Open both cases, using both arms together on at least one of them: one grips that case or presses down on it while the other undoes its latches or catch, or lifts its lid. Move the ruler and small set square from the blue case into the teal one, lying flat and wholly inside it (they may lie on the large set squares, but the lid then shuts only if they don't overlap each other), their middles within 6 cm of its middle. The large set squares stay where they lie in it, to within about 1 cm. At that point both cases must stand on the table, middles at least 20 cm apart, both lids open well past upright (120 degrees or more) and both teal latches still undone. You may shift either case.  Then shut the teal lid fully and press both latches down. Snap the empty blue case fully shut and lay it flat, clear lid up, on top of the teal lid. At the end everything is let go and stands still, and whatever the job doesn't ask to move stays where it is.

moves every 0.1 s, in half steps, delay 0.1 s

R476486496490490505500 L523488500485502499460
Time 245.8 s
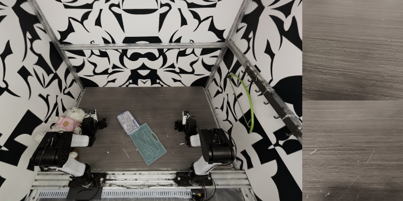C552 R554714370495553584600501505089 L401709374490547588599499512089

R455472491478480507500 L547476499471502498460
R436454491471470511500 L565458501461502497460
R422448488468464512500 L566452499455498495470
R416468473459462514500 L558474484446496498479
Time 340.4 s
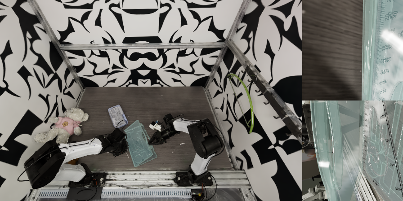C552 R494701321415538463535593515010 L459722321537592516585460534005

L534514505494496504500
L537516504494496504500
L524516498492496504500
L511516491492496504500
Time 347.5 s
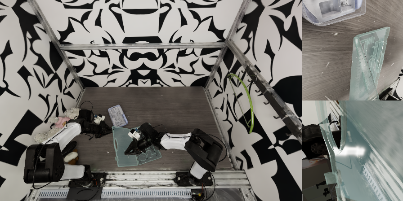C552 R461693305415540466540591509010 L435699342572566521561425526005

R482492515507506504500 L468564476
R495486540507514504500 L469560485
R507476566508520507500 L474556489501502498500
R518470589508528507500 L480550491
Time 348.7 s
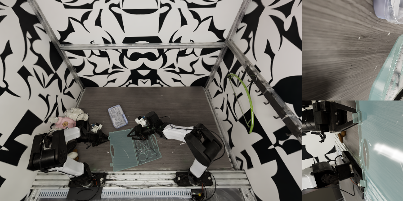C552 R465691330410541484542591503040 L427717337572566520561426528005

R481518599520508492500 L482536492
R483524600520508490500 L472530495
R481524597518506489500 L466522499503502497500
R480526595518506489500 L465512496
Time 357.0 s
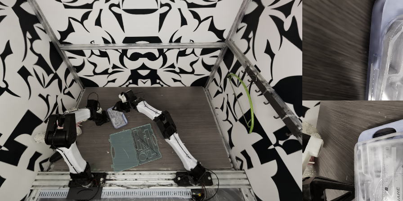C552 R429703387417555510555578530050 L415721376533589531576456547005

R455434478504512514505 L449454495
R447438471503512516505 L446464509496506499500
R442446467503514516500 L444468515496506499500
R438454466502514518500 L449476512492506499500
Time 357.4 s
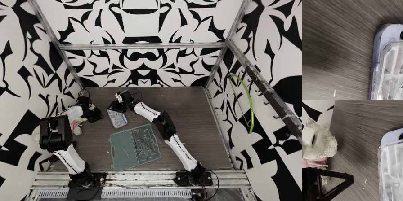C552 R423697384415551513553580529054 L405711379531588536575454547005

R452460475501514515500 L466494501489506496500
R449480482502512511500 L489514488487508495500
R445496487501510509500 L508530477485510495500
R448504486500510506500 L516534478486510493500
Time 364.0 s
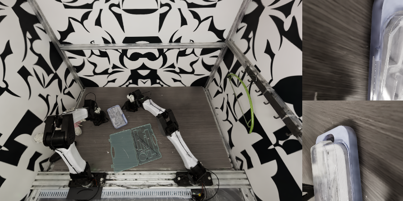C552 R443715396420560507559576526041 L416720375537588530577453543005

R474526470502492501500 L506490525507494504500
R475520474502494501500 L503492522505494504500
R479508482 L500506506501496504500
R481502487500498500500 L498518489495496502500
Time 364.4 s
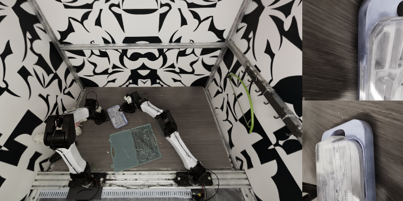C552 R437716393419558506557576531041 L417719377537587532577452542005

R483504488 L496518488495496502500
R482504485 L496516488495496502500
R481504483 L498516489497496503500
R479504480 L497516490497496503500
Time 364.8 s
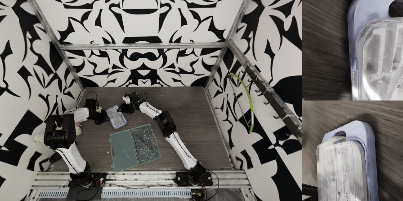C552 R436715392419558507558576531041 L417719377537587532577452542005

R480498478 L498514489
R480496472494496500500 L498514489
R475490468494494500500 L498514489
R470484464494494500500 L498514489
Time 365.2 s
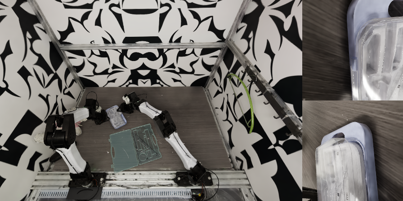C552 R435716393420559509559575529041 L417719377536587532577452543005

R467476461495492502500 L498514489
R462468457495490502500 L499514489
R460448457497490508500 L499514489
R456434455499488510500 L498514489
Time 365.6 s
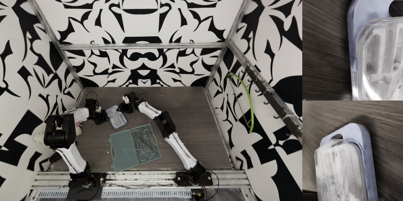C552 R435715393422561511562574528041 L417719377536587533577452543005

R457430453498488512500 L500514487
R455420453500486513500 L500514487
R455414453501486515500 L500514487
R452420448501486515500 L502514488
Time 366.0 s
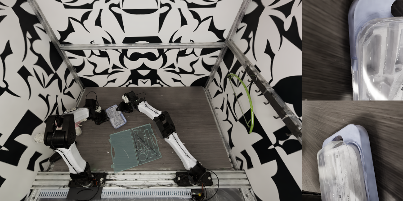C552 R434712394422562513563573526041 L416719377535588533576453544005

R450432443499486516500 L502514488
R450432443499486515500 L502514488
R455430446501486515500 L504514489
R460430450501484515500 L504514489
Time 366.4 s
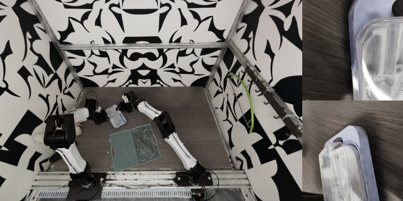C552 R434713394423562514563573525041 L416719377535588533576453544005

R463430453501484515500 L504514489
R466428457501484515500 L504514489
R464430456501484515500 L504514489
R464430456501484515500 L504514489
R464430456501484515500 L504514489
R464430456501484515500 L504514489
R464430456501484515500 L504514489
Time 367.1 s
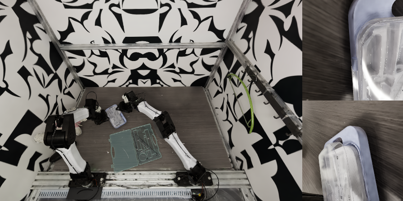C552 R434712394423562514563574524041 L416719377535588533576453544005

R466434457501484515500 L504514489
R469444460502486513500 L505512487
R476468464499488510500 L508510490
R494492481497494503500 L508510490
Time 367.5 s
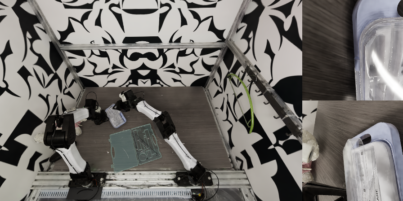C552 R428704389418556511557577530041 L416720377535588533577453544005

R516504508 L505508491
R531506528498506495500 L504508493
R535508533498508495500 L504508493
R535506533499508496500 L505508491
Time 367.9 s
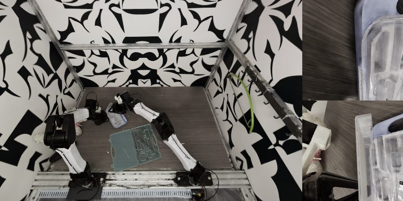C552 R424703383416554506553578532041 L416720377535588532577453544005

R535508533499508496500 L504508493
R534508535499510496500 L504508493
R534508535499510496500 L504506493
R534508535499510496500 L504506493
R535508533499508496500 L503506492
R535508533499508496500 L503506492
R532506530499508496500 L503508492
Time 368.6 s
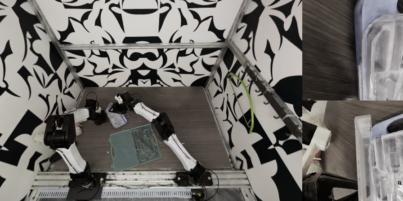C552 R425703384416554506553579531041 L416720377535588532577453544005

R526506524499506496500 L503506492
R521506518499506496500 L503508492
R521506518499506496500 L503506492
R519506517499506496500 L504506495
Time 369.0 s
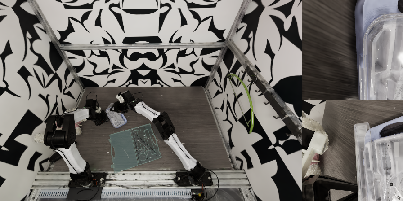C552 R426703386416554507554579531041 L416720377535588532577453544005

R521506518499506496500 L502506494
R523508519498506493500 L477490492496500494500
R524510521498508493500 L452474492491500490500
R524510521498508493500 L433460492490502486500
R524510521498508493500 L444464496493502489500
R511500512499508496506 L453466494489510488500
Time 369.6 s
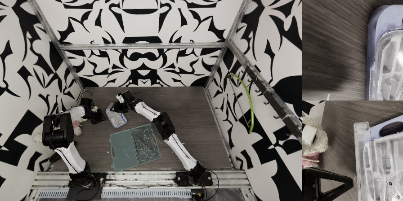C552 R426703385416555507554579531041 L409716377537587531574451547005

R499490502502508501506 L457466496482516483500
R494484500504508501500 L457462502483516481500
R487474495505510504506 L443456499483516481500
R479462495506512506506 L446454490480518478500
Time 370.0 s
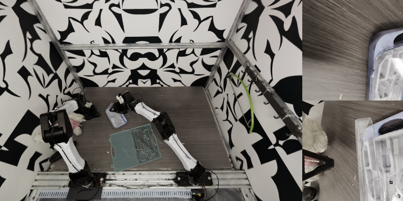C552 R425703384416554507554579529048 L400711382543586526573449546005

R482460498507514504500 L458458488478518478500
R475458498506516506505 L480472478482514483500
R472460497506520508505 L504486463484510486500
R467468491506524508500 L517492463487508489500
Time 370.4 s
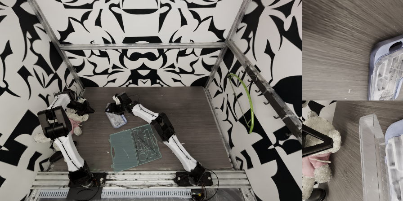C552 R419698380414550511551581529056 L391705384550584519572447545005

R462474489506526508500 L512492477492504491500
R458492492506524508500 L509494486496504494500
R456508500506520506500 L508494490498502495500
R468520508504518501500 L507494492498502495500
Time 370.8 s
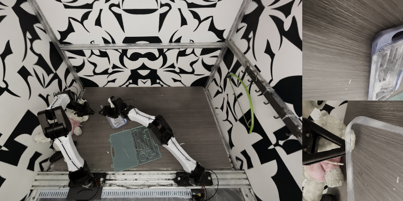C552 R411696373413547515549583527056 L392705382552584516572447545005

R478534514501516498500 L505494491
R493542525499514496500 L508500490496504501500
R503552528498514493500 L510506489492504506500
R509554530499512491500 L503526480485504514500
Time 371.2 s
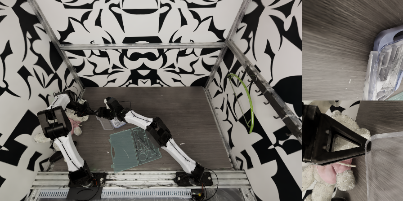C552 R406693370412544518547584527056 L392705382551584516572447545005

R509548529501512492500 L496544469478504520500
R527538551501514492500 L490550467478502522500
R542528574500518494500 L484552467478500522500
R559520594500522494500 L481548475480498521500
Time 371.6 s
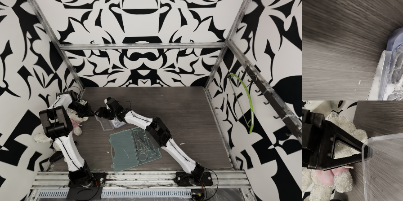C552 R406694371412544519548584527056 L392709380545589510577456545005

R555520587500522494500 L486538480483498518500
R563510594500522494500 L486540478481498517500
R564502590500522494500 L487544476481498517500
R570492592500522494500 L485548476479496518500
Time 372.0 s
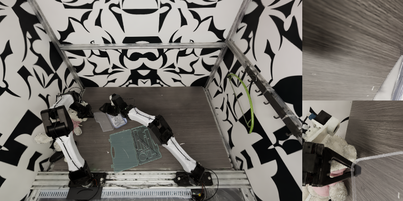C552 R413694381414544525550584523056 L390713379537593506581464546005

R557490575502518494500 L487544476482496515500
R570486556500516494495 L481536475487494519500
R587484543501514492495 L477528473493494521500
R603478531501512490491 L472520469498492525500
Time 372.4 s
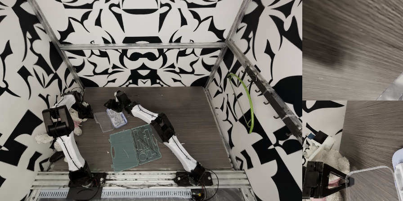C552 R420694388416546529552583519053 L389715378530595504584472547005

R588468534506510494491 L474514472497492520500
R583468518508504494492 L468500476497490516500
R583482499506500494500 L463478490500492513500
R594498479503498491500 L458460494505492510500
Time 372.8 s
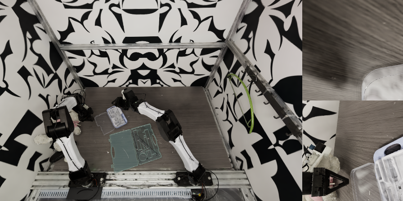C552 R433690390419549532555582515042 L387718375523597503585478548005

R570496488504498493500 L464460494506492508500
R567490489506498494500 L477432494504494508540
R574490487507498492500 L489406494504498508540
R594500479504498489500 L499386496502500507524
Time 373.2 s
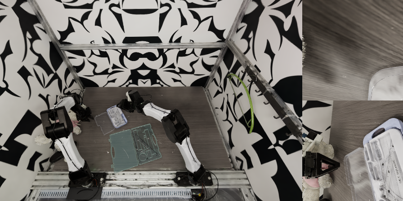C552 R444690383420552529558580516042 L384715375522598504584479550043

R574496494505498491500 L501404490502500505500
R573496491505498491500 L525434483496498505500
R578504482502496488500 L550462477490498505500
R593514469499496485500 L570474482487498506500
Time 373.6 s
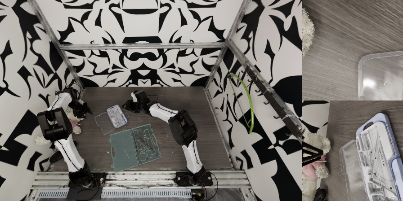C552 R453687380420553528559579518042 L385705376520598506585480549045

R574510481500498487500 L554474485491496508500
R576508482500498487500 L551470488495494509500
R581514475498496487500 L554466491498490512500
R595522463495496484500 L566464493499490515500
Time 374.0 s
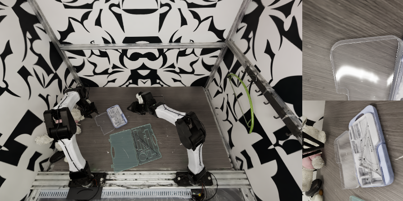C552 R462686375421556527561577519042 L396705377519598502586483548045

R578518476496498486500 L554466491501492511500
R578514476496496486500 L554468491501492511500
R580518470496494486500 L553470493500490513500
R595524459493494483500 L563468496499490515500
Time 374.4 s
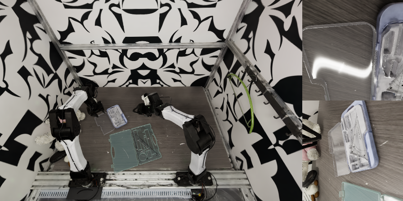C552 R473685370423558525563575520042 L408703377515599501587486548045

R576522469494496485500 L550468496500492513500
R577518467494496487500 L551466501502492511500
R581522462493494485500 L549470500502490513500
R595526452491494484500 L559470501499490515500
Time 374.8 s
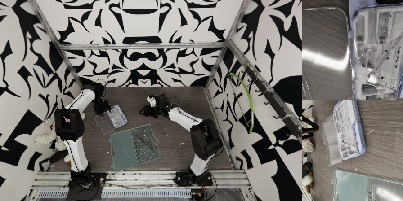C552 R483685366424561523565573520042 L419701378511599502587489548045

R576522465492496487500 L547476499499492515500
R575524460492494487500 L545492499495492513500
R579526455491492484500 L540510495491490514500
R592528447489492483500 L547516497490488516500
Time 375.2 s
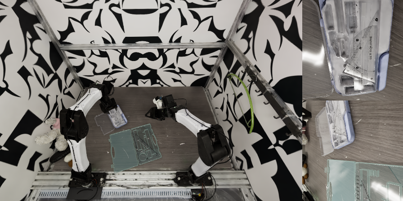C552 R493684361426564521568571521042 L429697379508600504587491548045

R574524458490494486500 L533510497493490514500
R574524456490494486500 L515522493494492513500
R577526448488492485500 L492534491492492510500
R591526438486492485500 L484550492492492512500
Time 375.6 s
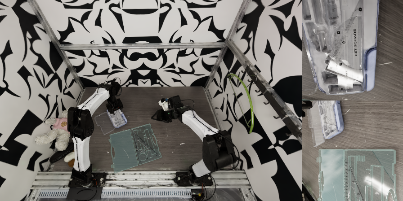C552 R504684356429567520570568522042 L437700380505600502587495549045

R572522451487494487500 L484546492492494510500
R569522446487492489500 L485534495492494510500
R573524443485490488500 L486514497497494508500
R587524433483490488500 L486506497497496508500
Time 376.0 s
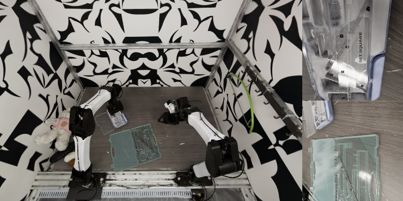C552 R515684351432571518573564523042 L437706379503600499587498550045

R569520446485492488500 L486504497499496508500
R566520438484490490500 L484504497497496508500
R568520432484488490500 L484504497497496508500
R577518429482490490500 L485504495497496508500
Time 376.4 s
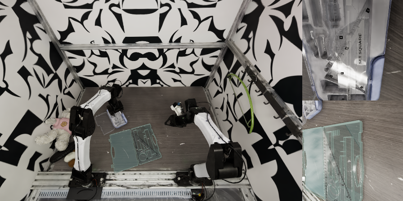C552 R526685346435574516576561524042 L437706379503600499586498550045

R564516437484490492500 L487504495497496508500
R551516437483488494500 L487504495497496508500
R545514444483490494500 L485504495497496508500
R544512447485492495500 L485504495497496508500
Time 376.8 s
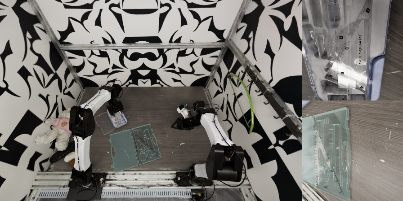C552 R534685342437576514577559525042 L437706379503600499586498550045

R540510450485494495500 L485504495497496508500
R535508455485492495500 L485504495497496508500
R529508459485494495500 L485504495497496508500
R526506462487494495500 L487504495498496506500
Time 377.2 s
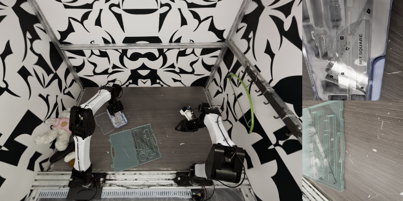C552 R539686339438577512577558526042 L437706380502600499586498550045

R525504464487496495500 L489504494
R526504467487496495500 L494504494
R526504467487496495500 L496504494
R519502469486498497500 L496502494
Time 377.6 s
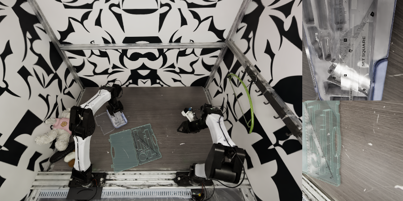C552 R542686337439578511578557526042 L436706380501600500586500551045

R514502473486498497500 L496502494
R508500475485498499500 L496502494
R508500477487498500500 L496502494
R508500477487498500500 L496502492
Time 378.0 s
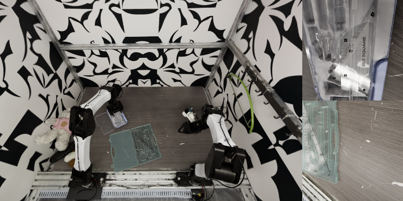C552 R543687336439579511578557527042 L436706380501600500586500551045

R507500479487500500500 L496502492
R509500480487500500500 L498502495
R509500480487500500500 L497500497
R509500480487500500500
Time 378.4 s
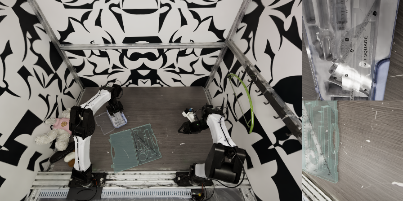C552 R543686336439579511578556528042 L436706379500600499586500551046

R507500479485500499500 L497500497
R507500479485500499500
R507500479485500499500
R509500480485502499500
R509500480485502499500 L497500497
R507500479485500499500
R507500479485500499500
R507500479485500499500
R509502480485502499500
R509502480485502499500
R507502481487500500500
R507502481487500500500
R506502483489500501500
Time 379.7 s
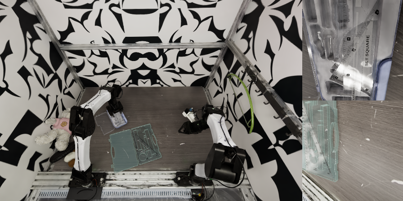C552 R543686335440579510578556527042 L435706379500600498586501552046

R506502483489500501500
R506502483489500501500
R504502482489500501500
R503502484489500501500
R503502484489500501500 L501518498500502500500
R504502482489500501500 L501538496500504500500
R503502484489500501500 L503550497502506501500
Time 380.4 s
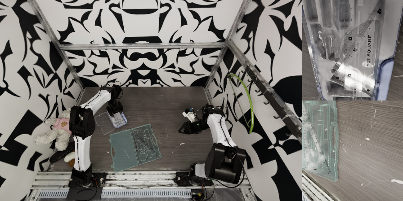C552 R544686335440579510578556527042 L435708378500600497586502552046

R503502484489500501500 L506546506505508498500
R504502482489500501500 L507534515510508497500
R503502484489500501500 L510528520510508497500
R503502484489500501500 L511524518508506496500
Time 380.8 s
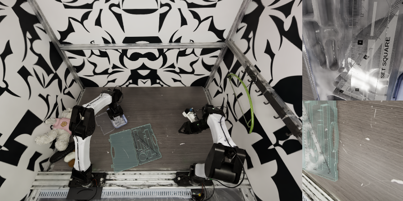C552 R544686335440579510578556527042 L434715375499600495586503551046

R503502484489500501500 L509516518507506498500
R504502482489500501500 L508520513505506498500
R503502484489500501500 L508522509503506499500
R505502487489500501500 L506522506501506498500
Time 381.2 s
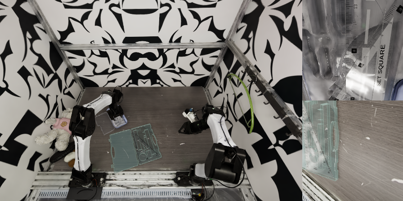C552 R544686335440579509578556527042 L435717377500600498586502551046

R504502489491500501500 L506520506
R504502489491500501500 L505520504500506500500
R504504489491500501500 L506520502
R504504489491500501500 L506518502498506499495
